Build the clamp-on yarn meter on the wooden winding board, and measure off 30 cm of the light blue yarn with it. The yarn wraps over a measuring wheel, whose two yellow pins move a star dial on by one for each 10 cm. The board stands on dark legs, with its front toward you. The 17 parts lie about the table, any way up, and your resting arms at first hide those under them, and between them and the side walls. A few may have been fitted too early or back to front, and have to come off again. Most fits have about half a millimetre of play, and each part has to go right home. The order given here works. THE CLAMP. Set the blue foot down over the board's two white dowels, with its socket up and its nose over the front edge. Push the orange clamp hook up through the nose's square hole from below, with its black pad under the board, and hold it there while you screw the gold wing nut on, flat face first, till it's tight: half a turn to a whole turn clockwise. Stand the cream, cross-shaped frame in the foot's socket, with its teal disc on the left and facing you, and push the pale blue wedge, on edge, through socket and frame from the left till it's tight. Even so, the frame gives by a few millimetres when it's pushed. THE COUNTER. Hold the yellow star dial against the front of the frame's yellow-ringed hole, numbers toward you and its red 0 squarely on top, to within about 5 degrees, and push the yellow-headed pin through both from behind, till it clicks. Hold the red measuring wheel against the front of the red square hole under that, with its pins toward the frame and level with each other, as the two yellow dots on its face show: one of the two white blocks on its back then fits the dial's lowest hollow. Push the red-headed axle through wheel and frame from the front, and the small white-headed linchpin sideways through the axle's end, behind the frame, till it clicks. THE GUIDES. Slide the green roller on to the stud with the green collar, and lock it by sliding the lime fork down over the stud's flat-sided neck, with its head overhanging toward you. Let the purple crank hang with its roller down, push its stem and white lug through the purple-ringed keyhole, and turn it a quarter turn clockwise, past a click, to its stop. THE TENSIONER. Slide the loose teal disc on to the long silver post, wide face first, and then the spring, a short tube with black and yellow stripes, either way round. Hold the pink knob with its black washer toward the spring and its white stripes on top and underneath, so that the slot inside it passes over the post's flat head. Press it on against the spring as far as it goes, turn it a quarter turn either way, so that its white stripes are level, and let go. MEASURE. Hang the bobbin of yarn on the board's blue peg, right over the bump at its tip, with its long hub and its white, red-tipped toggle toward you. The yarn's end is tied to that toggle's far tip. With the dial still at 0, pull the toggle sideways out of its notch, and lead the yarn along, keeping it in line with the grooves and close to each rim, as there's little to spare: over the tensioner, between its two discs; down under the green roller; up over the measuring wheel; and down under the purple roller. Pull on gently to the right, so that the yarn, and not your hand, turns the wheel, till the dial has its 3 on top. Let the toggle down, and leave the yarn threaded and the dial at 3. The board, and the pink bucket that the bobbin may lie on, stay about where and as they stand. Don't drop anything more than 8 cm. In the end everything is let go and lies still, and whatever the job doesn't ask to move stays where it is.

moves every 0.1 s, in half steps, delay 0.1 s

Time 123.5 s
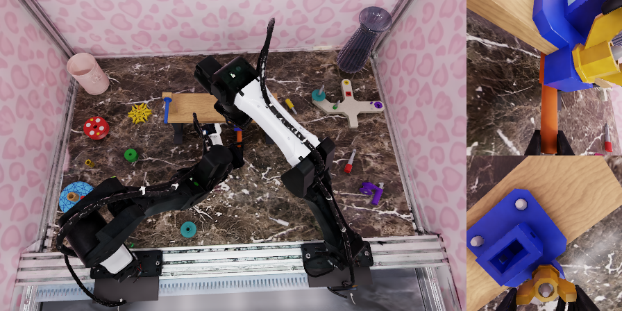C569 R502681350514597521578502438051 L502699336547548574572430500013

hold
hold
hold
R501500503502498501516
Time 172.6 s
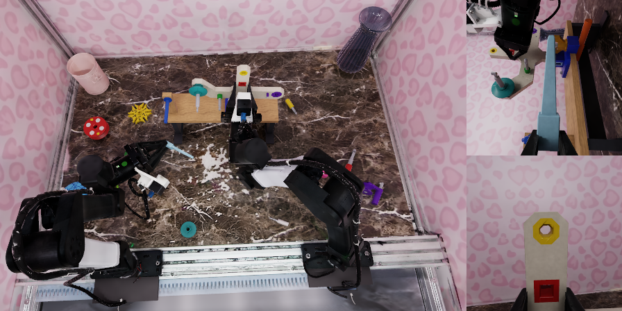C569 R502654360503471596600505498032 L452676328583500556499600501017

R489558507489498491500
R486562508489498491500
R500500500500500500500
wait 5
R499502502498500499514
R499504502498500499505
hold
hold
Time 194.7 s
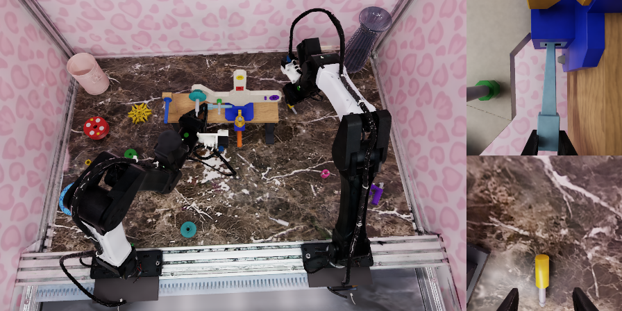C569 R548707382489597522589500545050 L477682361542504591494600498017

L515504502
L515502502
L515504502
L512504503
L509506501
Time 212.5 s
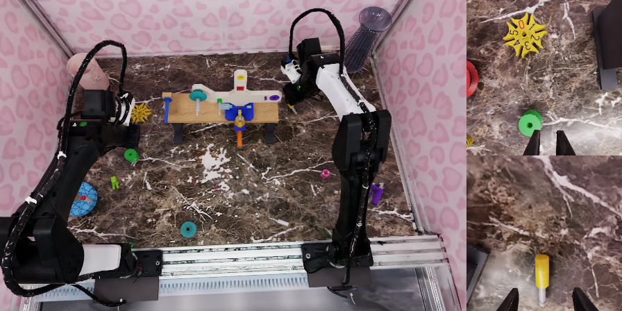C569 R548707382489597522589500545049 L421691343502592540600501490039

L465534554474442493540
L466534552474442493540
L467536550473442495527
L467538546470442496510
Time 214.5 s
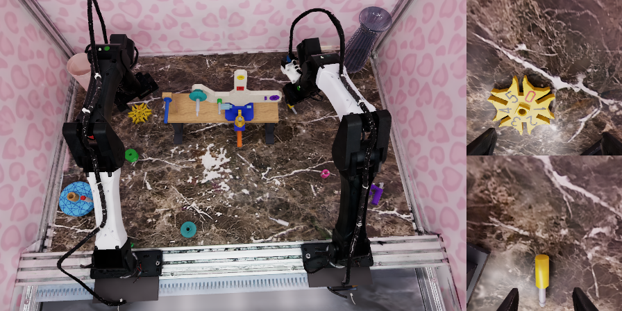C569 R548707382489597522589500545049 L418707377502600509580494560092

L470508468485494505500
L469506474488494504500
L470506477488496504500
L472506481491496504500
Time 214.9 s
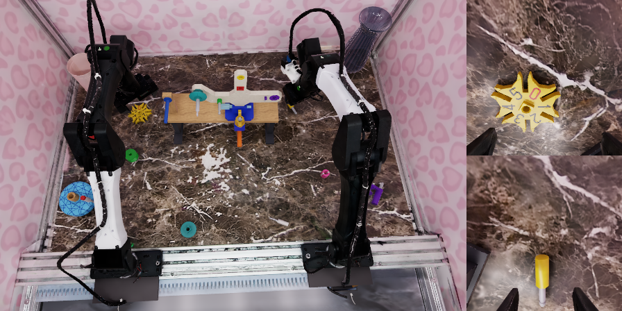C569 R548707382489597522589500545049 L416707374502600504578496562092

L480506488492498505500
L489504491
L499504495
hold
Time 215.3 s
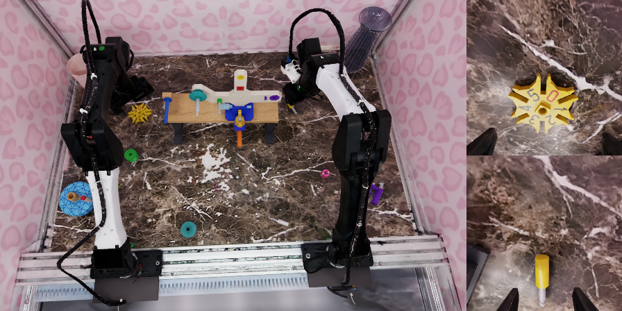C569 R548707382489597522589500545049 L414708372500600501577499563092

hold
hold
L503500502
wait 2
R498510503497500498500 L502510501
R494518506491502495500 L500520500
R493524507490502494500 L498526499
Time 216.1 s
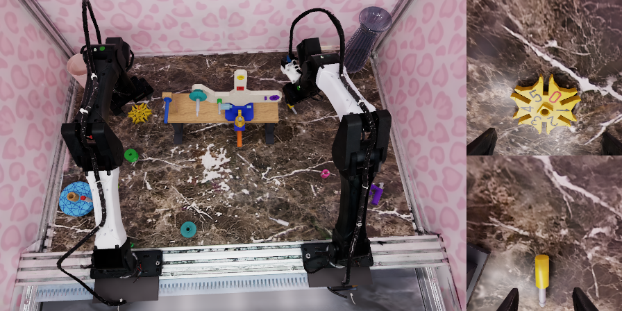C569 R548708383489597521589500545049 L414710372500600500577500563092

R495524501490502494500 L500510504
R495522492488500493500 L500496512509502501500
R493518493489500491500 L499490513511502502500
R492518498489500491500 L499492509509502501500
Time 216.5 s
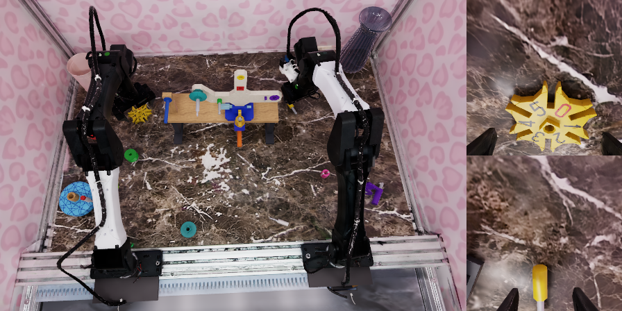C569 R547710385491598518589500545049 L414716371500600497577502563092

R491522495487500490500 L499490509509502501500
R493524493487500490500 L500484512511502502500
R497518489488502493500 L499476513512502500500
R498512487491502495500 L500474512511502502500
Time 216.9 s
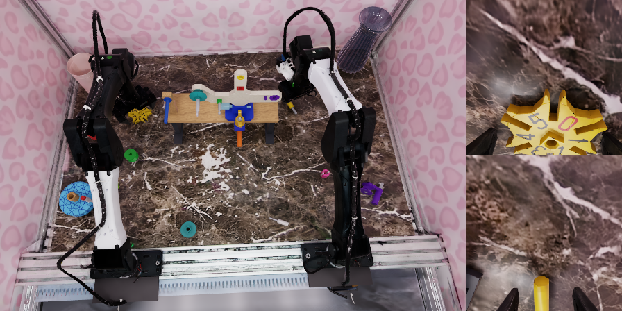C569 R546713386493599514589500545049 L414718370500600497577502563092

R500506488494500494500 L498474511511502502500
R500504493496500495500 L498474511511502502500
R500504493 L497474510509502501500
R499504495 L498474511509502501500
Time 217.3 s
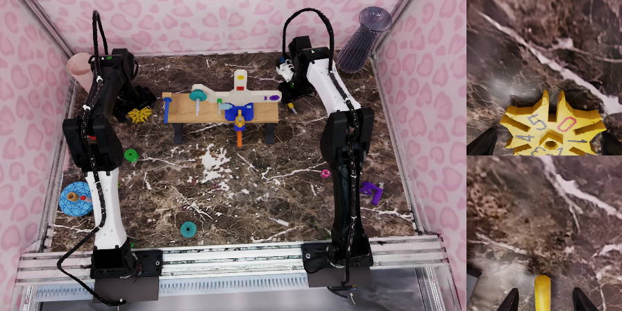C569 R546713385494599513589500545049 L414718370499600498578502563092

R497506493 L499474509509502501500
R498506496 L500476507507500500500
R498506499 L500482504
L501492503
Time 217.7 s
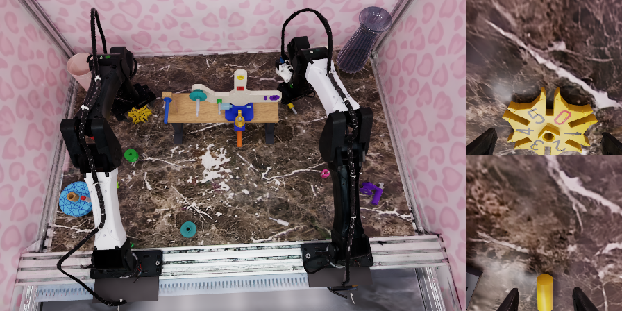C569 R546714385495599512589499545049 L414715372499600502578500562092

hold
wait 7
R500504500 L501508498
R499508502 L501514498
R499510502 L501516498
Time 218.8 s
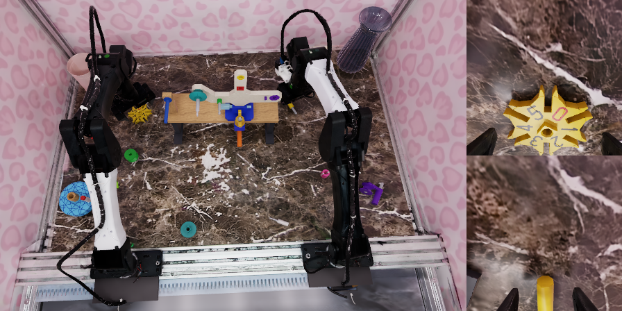C569 R546714385495599512589499545049 L414715372499600502578500562092

R500516500 L502518501
R500520500 L502518504
R500522500 L501516503
R502522497 L501514503
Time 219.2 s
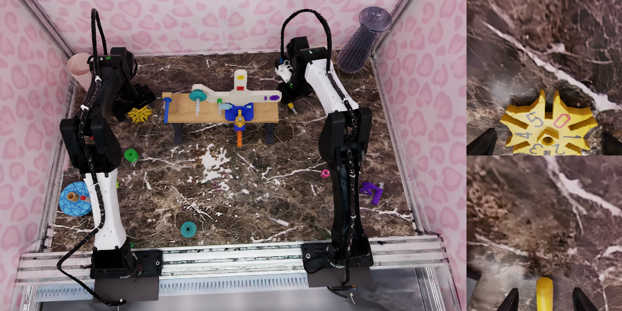C569 R545714385495599513589499545049 L414717372499600502578500562092

R501522494 L500510500
R501520494 L502508501
R501518494 L501508498
R501518494 L500506500
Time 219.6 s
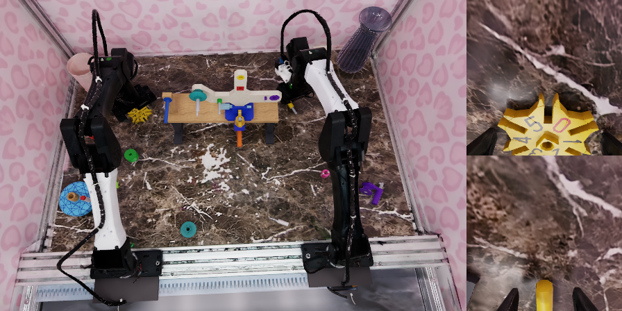C569 R545715385495599513589499545049 L414718372499600502578500562092

R501516494 L500506500
R502510497 L501506498
R500504500 L503506499
L501506498
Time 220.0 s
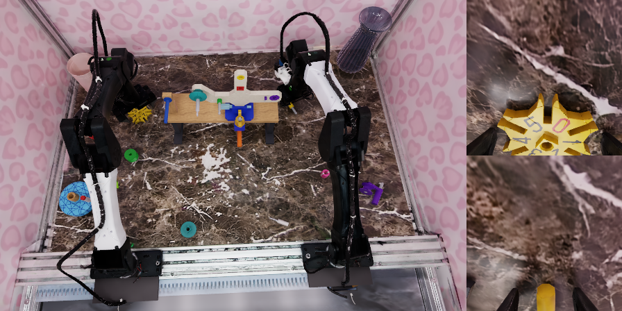C569 R546717385495599511589499545049 L414718372499600502578499562092

L501506498
L501504498
L501504498
L499504497
L499504497
L499504497
hold
R500500500500500500460 L500502500499500502461
R500500500500500500460 L500502500499502502461
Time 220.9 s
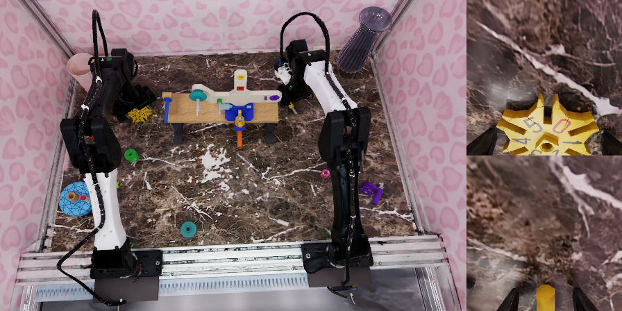C569 R546717385495599511589499545030 L414718372499600502578499562074

R500500500500500500477 L500502500499500502479
R500500500500500500492 L497502501499500502488
R500500500500500500493 L497502501499500502488
R500500500500500500493 L497502501499500502488
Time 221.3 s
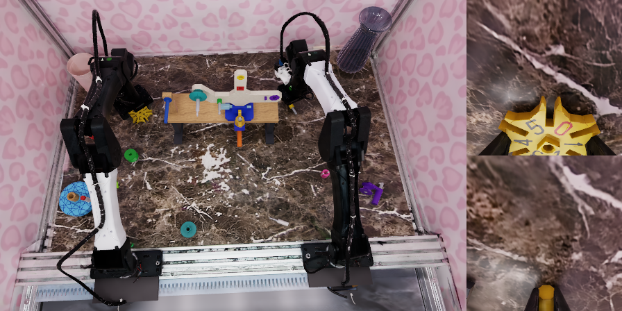C569 R546717385495599511589499545014 L414718372499600502578499562066

hold
hold
hold
hold
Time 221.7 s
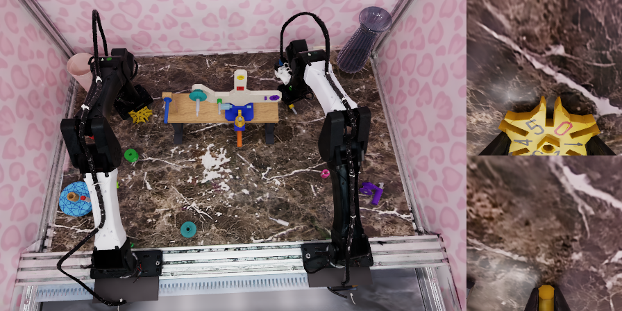C569 R546717385495599511589499545014 L414718372499600502578500562066

hold
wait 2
R511470497501502503490 L499472497502500501490
R524440496 L502442497504502500490
R524412496503510518490 L505410473516506505490
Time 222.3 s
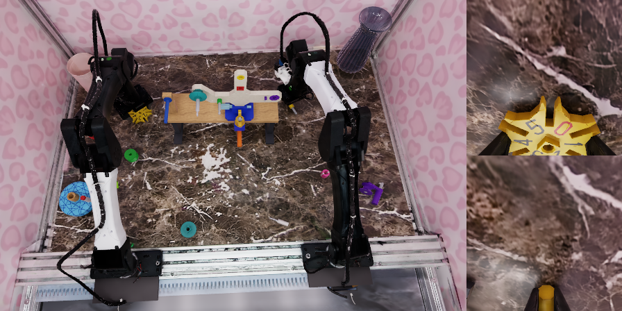C569 R546716384495599510590500544014 L413717371498600501578501562066

R521384496506516532490 L509384451530512509490
R516368496510520546490 L511362432543518514490
R507350497513522552490 L513342452562522517490
R495350492512522557490 L511348467570524519490
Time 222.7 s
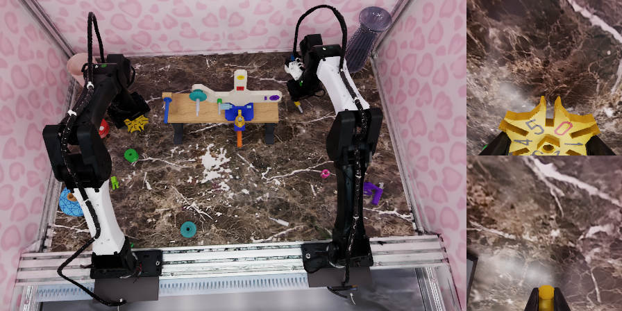C569 R552706384482598512593513535014 L414704357493599509582500558066

R487360487511522558490 L508366463567524520490
R484372483509520559490 L506378459563524520490
R483374485509520559490 L507378458563524520490
R477366491509520562490 L513374456563524520490
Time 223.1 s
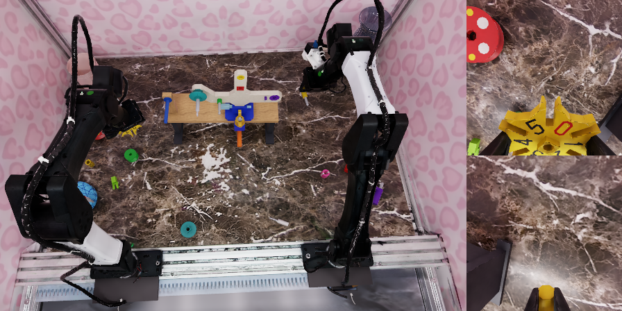C569 R553692383460590517591536522014 L416687345487593535588494548066

R472362492509518562490 L516372454563522520490
R462356493509516562490 L532376456564522518490
R456356495506514562490 L540380457563520515490
R440354494504510563490 L560386464563516508490
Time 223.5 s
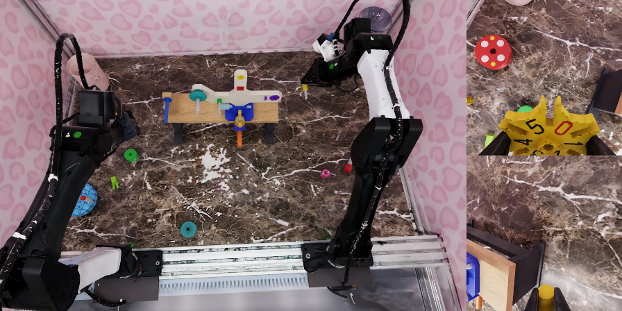C569 R551680382440577521580559511014 L420671335485578560593491535066

R429350497503508565490 L571388468563512504490
R424354498504504559490 L577404481559506499490
R420364496503498553490 L573418491554500493490
R416372496503494549490 L567426498551496489490
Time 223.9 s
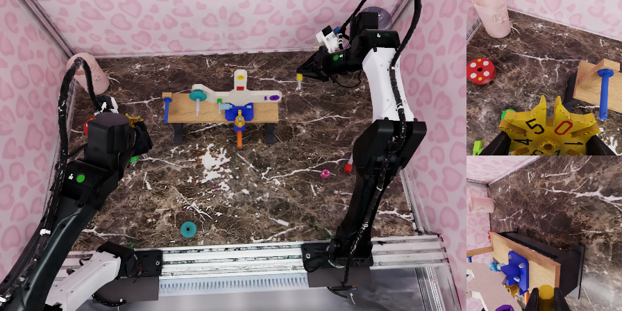C569 R543668383424561522563577503014 L434659330490561578597487522066

R437396496506494536490 L538440502541492487490
R438418495500494535490 L539436501540492484490
R438428498496494537490 L548430501544492482490
R427420500497492540490 L569428498547496480490
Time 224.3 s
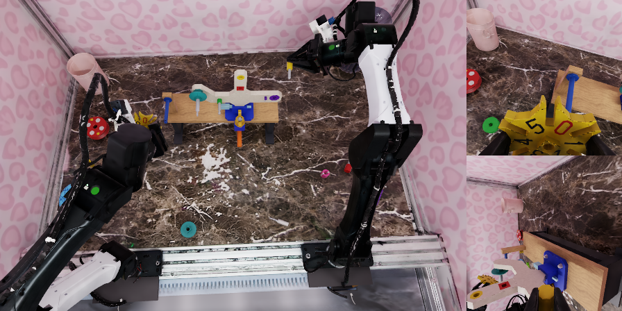C569 R534657383415549521550586501014 L443654330491550586597484519066

R439430500501492533490 L550438498540496480490
R429436501503492530490 L544440501539492479490
R420440500504492528490 L550438502539492479490
R408442498501492529490 L568438499541496478490
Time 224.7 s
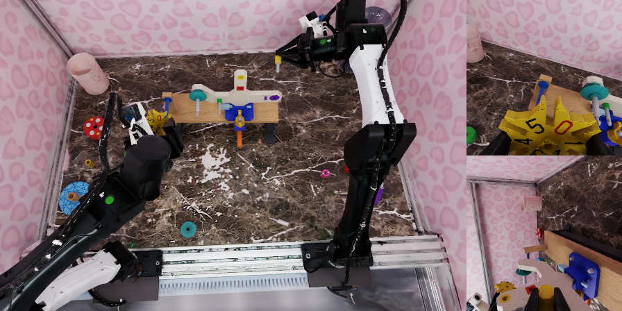C569 R525653384410539518539592497014 L454648329494537593596477515066

R424438494506492525490 L552446499536496480490
R425430492511494521490 L549448504534494479490
R425424492515494518490 L554446507535494477490
R414424487516494517490 L573446507537498478490
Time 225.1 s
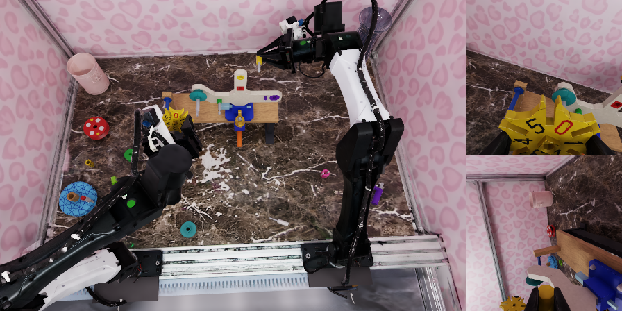C569 R512655384407533513532594491014 L465645329496525597595472512066

R428424484518494513490 L556450504531500479490
R455434477517496510490 L551454512530498478490
R485438475518500509490 L554460523531498477490
R498440468519502507490 L571468529530500478490
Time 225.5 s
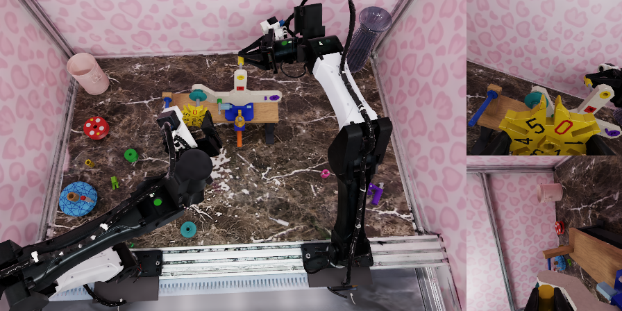C569 R501655381405530509529595491014 L476644332496515599594467509066

R503428476522502506490 L556466520524502480490
R504420486525502508490 L552458522523502477490
R504422493526500507490 L552448530524502472490
R502434492522500506490 L565458540524502472490
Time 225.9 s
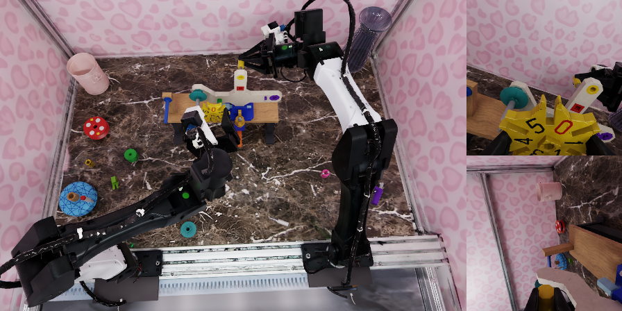C569 R502653380405529511528596491014 L486647337496509599593464507066

R502438492520500505490 L551468528519504476490
R502438492520500505490 L544468524518504478490
R503444490518500504490 L539460524518504478490
R502460492512500503490 L543458526518504478490
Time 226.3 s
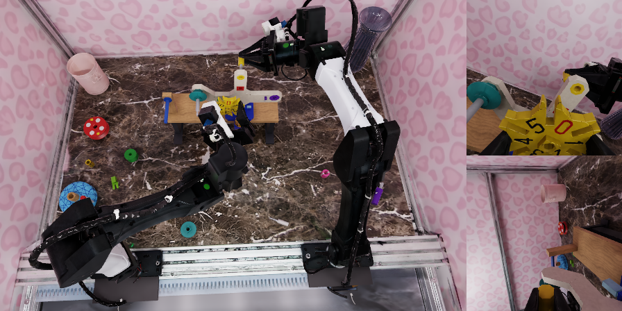C569 R502648379405527513527596497014 L494650343496506600591460506066

R501482498506498501490 L538466523516504482490
R499506502 L529466518515504483490
R498514503 L522464514514504485490
R500514504 L514460508512504484490
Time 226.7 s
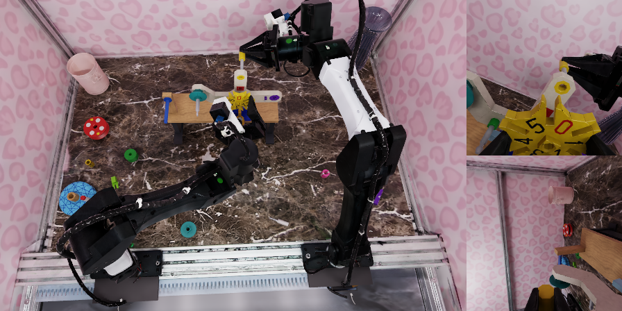C569 R502644378404525514526597501014 L500652346497503600590457505066

R500512504 L508458510511504486490
R500512504 L504460512510504487490
R498512503 L505462515510506487490
R499514502 L503464518509506489490
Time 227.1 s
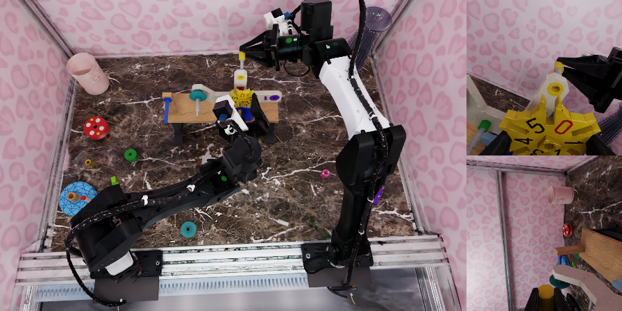C569 R502644379404526514526597501014 L501651348496502600589456504066

R499510502 L501466522509506489490
R500504500 L502464515509506489490
L504466509509506489490
L504468505508506491490
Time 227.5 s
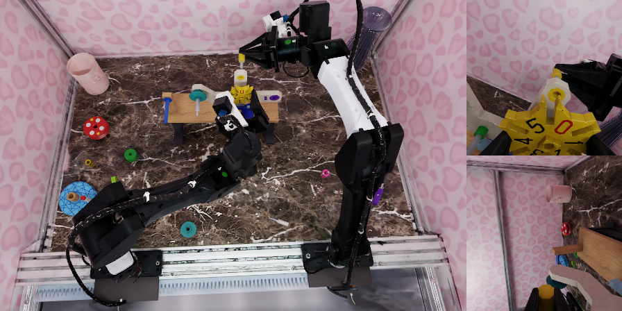C569 R502646379404526513526596499014 L501651350496502600589455505066

L504466505508506491490
L503466502508506491490
L503466502508506491490
L501470503508506491490
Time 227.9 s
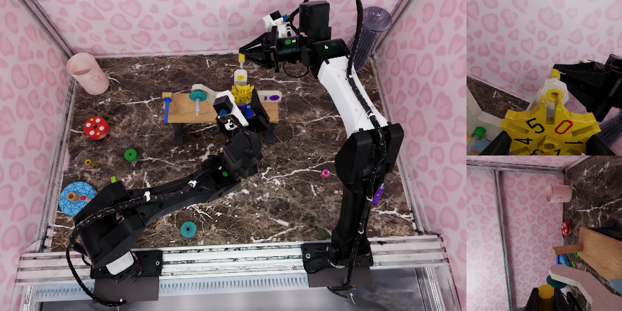C569 R502646379404526513526597499014 L502650350497501600589454503066

L499472502507504493490
L498478499506502494490
L499482497
L498486496
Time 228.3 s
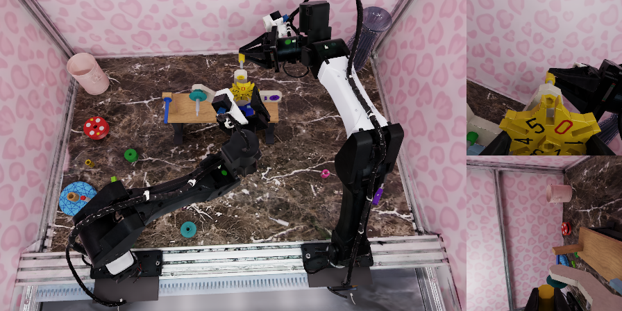C569 R502646379404526513526597499014 L502648351498499600588452501066

L498488496
L498492496
L498492496
L499494497
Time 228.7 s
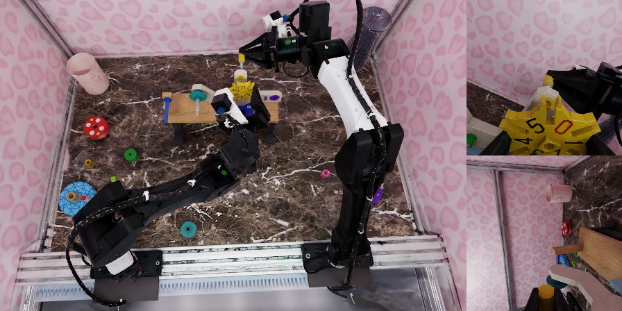C569 R502646379404526513526597499014 L502647351498498600587451501066

hold
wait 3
R498498496
R496498491500496500490
R496498488498494499490
